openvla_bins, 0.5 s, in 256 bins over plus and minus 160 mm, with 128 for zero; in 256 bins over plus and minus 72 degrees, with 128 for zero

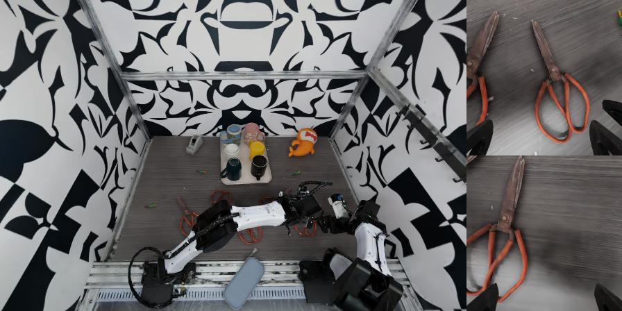R 412 283 852, -16 19 97, 98 -6 18, 92. L 275 248 844, 40 22 89, 86 23 -44, 94. Camera 901, 1 -63 -78

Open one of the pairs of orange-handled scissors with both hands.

128 127 128 128 128 128 255 128 128 128 128 128 128 255
